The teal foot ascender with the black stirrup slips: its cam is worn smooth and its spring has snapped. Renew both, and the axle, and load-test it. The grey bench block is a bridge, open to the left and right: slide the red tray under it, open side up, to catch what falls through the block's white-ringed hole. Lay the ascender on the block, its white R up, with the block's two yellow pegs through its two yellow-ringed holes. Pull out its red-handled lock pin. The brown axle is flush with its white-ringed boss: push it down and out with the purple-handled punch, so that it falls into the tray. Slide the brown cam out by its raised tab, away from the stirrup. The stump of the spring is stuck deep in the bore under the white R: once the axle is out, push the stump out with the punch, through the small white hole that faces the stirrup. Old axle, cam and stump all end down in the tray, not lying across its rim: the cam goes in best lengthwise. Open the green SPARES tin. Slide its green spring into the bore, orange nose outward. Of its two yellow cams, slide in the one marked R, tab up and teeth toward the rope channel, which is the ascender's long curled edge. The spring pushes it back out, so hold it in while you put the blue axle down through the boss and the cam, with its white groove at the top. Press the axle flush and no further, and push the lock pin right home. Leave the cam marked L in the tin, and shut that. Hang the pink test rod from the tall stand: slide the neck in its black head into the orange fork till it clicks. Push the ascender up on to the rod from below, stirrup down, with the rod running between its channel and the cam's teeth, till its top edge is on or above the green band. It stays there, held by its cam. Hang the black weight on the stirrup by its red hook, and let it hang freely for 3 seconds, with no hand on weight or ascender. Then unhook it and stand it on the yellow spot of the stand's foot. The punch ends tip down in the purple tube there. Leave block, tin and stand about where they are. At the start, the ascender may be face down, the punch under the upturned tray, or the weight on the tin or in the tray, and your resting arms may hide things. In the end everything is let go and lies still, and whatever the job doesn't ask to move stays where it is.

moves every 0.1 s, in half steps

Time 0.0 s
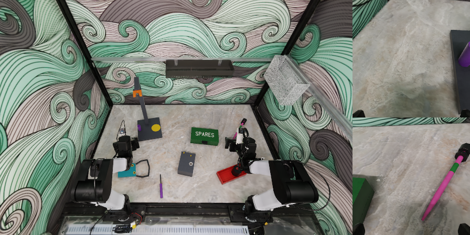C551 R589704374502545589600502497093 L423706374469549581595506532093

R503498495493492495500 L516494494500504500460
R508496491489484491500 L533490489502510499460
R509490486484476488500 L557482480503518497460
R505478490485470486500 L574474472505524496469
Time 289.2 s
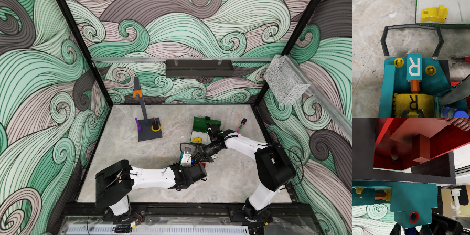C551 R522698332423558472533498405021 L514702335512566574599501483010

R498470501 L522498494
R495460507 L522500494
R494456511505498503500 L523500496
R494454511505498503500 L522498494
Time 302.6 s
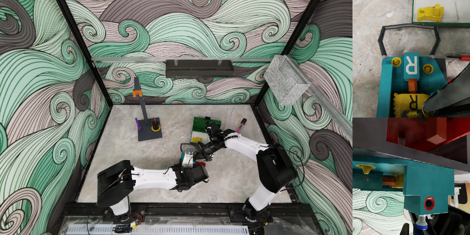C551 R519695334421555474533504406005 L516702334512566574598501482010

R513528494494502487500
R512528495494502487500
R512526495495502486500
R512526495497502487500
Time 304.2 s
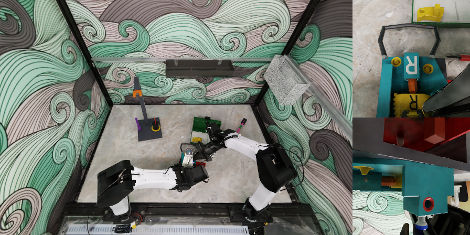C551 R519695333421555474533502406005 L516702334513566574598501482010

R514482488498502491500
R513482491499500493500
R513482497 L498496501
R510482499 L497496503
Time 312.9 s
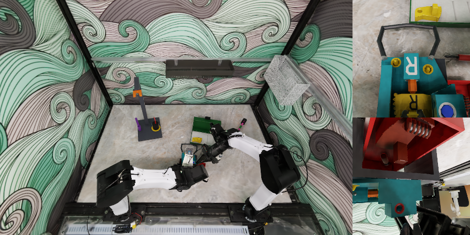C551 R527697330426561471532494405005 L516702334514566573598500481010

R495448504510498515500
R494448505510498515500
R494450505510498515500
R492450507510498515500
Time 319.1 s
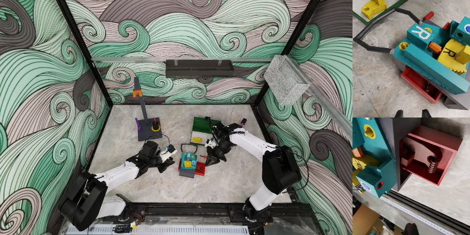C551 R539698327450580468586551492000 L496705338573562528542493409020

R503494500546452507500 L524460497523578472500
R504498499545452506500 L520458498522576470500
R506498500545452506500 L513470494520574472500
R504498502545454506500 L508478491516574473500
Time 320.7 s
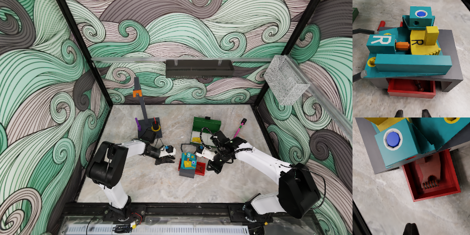C551 R542704324461592493547526584000 L498707340585551487485500401020

R495494512548454506500 L511478498499504487500
R493494514548452506500 L507484499501504492500
R489496515545458506500 L504492499
R489500518539464505500
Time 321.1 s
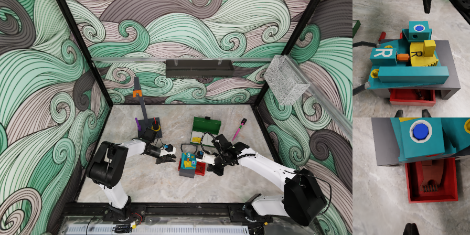C551 R542706324460592501529512595000 L500705340587547485483502402020

R488502516534470505500
R488494516527478506500 L499504498
R486494517521486506500 L499504498
R483494517518492505500 L499504498
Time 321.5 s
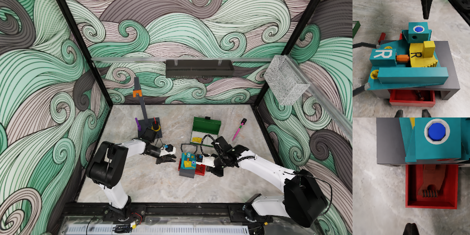C551 R542708325459591504520505598000 L500705340587547485483502402020

R483496514514494504500 L499504498
R486496512511496504500 L497504500
R489492512511496504500 L497504500
R492494509508498503500 L497504500
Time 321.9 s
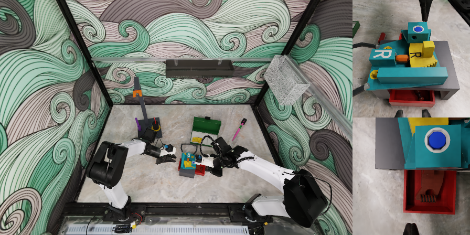C551 R541708325458591506519503598000 L500705339587547485482502402020

R494494508507498502500
R494492508507498502500
R494492508507498502500
R494492508507498502500
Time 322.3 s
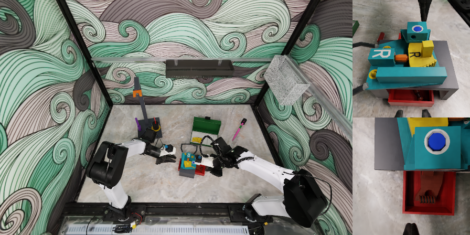C551 R540709325458591506519502598000 L500705339587547485482501402020

R495492507504498502500
R497492505
R498494504
R498494504
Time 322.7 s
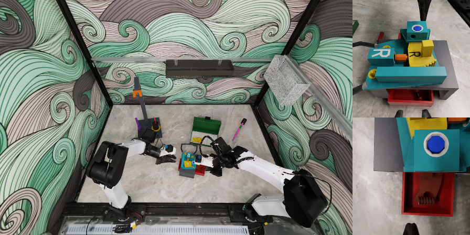C551 R540708326458591507518501598000 L500705339587547485482501402020

R498494504
R497494503
R497494503
R498494504
R498494504
R497494503
R498496501
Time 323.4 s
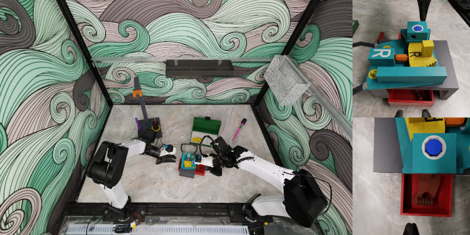C551 R540708326458590507518500598000 L500705339587547485482501402020

hold
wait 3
R492504507
R486510512
R477518520
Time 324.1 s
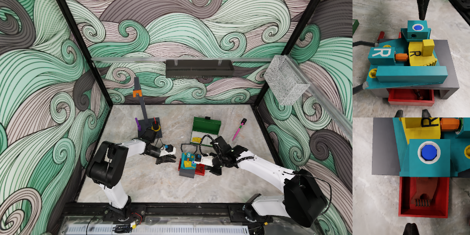C551 R539708327457590508518499598000 L500705339587547485482501402020

R471528525
R470532526
R470530526
R476530521
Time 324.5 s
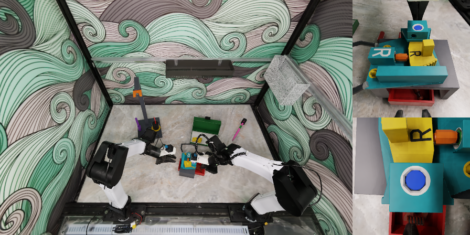C551 R535712330458590507517500599000 L500705339587547485482501402020

R481530514
R487530509
R490532506
R494534502
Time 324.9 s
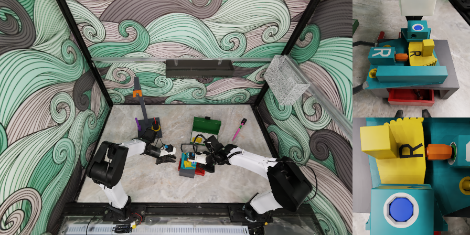C551 R532713333456590508517499599000 L500705339587547485482501402020

R499534498
R502532493
R505528490
R511528488496502495500
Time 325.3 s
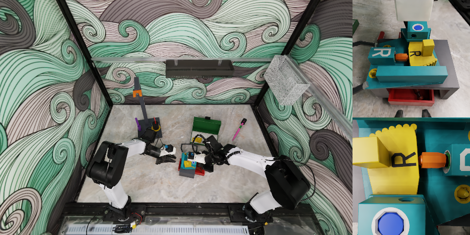C551 R531714334455589510517498599000 L500705339587547485482501402020

R518530487495504494500
R522530486495504494500
R525526486495502494500
R524522487496502495500
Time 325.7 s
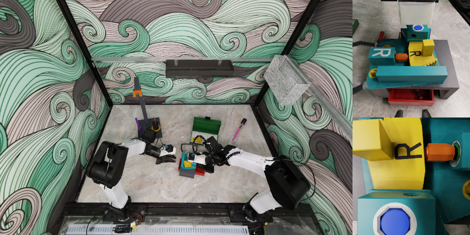C551 R532715333456589509517499599000 L500705339587547485482501402020

R523518490
R519518489
R515514490
R514514488
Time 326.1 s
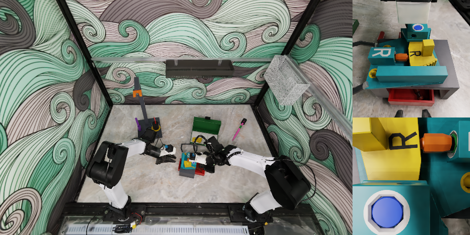C551 R533716333457590509518499598000 L500705339587547485482501402020

R514516488
R514516488
R509512489
R505506496
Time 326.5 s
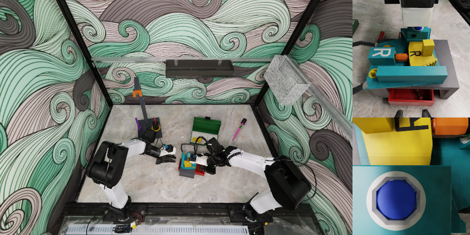C551 R535717332458590508518500598000 L500705339587547485482501402020

hold
hold
hold
R507488499
R514476498
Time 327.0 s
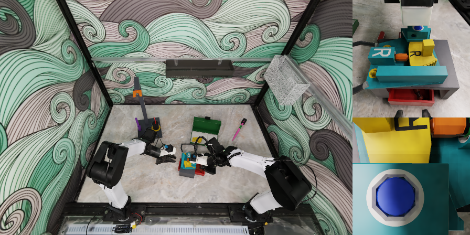C551 R535717332457590509518499598000 L500705339587547485482501402020

R527456498
R536442495497500500500
R547450514497502505528
R552460535498504513528
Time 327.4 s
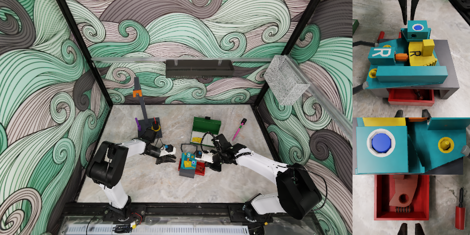C551 R543710335457589512522497598018 L500705339587547485482501402020

R551476543498502515519
R543480540499500517500
R530482537499496517500
R522484534499494517500
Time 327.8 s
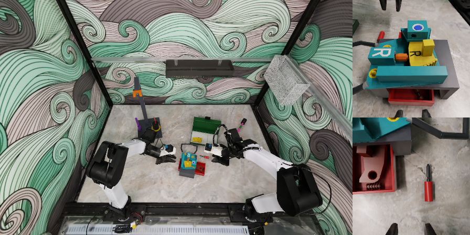C551 R553708342453587517528497596027 L500705339587547485482501402020

R514488528498494515500
R502488514498494513500
R495494512496494511500
R493498514496496511500
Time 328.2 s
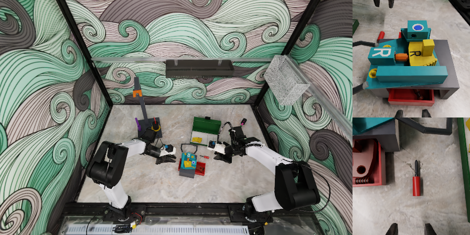C551 R556708345450585517527497596027 L500705339587547485482501402020

R495502518495496510500
R494502521496498511500
R490496519499498511500
R485496516501498510500
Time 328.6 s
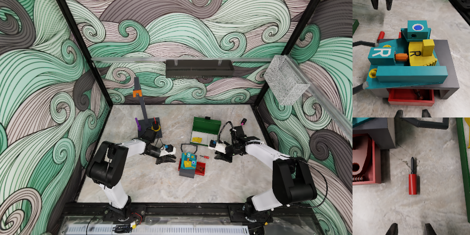C551 R557709347448584516528498596027 L500705339587547485482501402020

R479500513499496508500
R477504510498496507500
R480504507495498507500
R483500505495498507500
